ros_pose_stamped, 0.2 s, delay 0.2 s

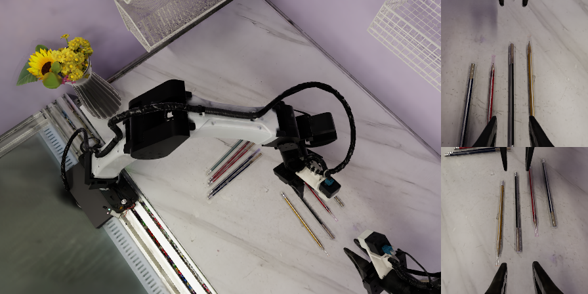R 357 -225 86, 4 71 -70, 100 -7 -1, 28. L 371 -57 74, -9 -68 -73, -99 10 3, 30. Camera 139 -3 779, 19 23 -96, 77 -64 0
right_pose: {position: {x: 0.3573, y: -0.2255, z: 0.0856}, orientation: {x: -0.678, y: -0.626, z: -0.277, w: 0.267}}
right_gripper: {position: 0.0279}
left_pose: {position: {x: 0.3711, y: -0.0565, z: 0.0736}, orientation: {x: 0.629, y: -0.685, z: 0.237, w: 0.281}}
left_gripper: {position: 0.0300}

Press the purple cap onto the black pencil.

right_pose: {position: {x: 0.3582, y: -0.2275, z: 0.0878}, orientation: {x: -0.678, y: -0.626, z: -0.278, w: 0.265}}
right_gripper: {position: 0.0282}
left_pose: {position: {x: 0.3721, y: -0.0554, z: 0.0859}, orientation: {x: 0.627, y: -0.683, z: 0.247, w: 0.282}}
left_gripper: {position: 0.0299}
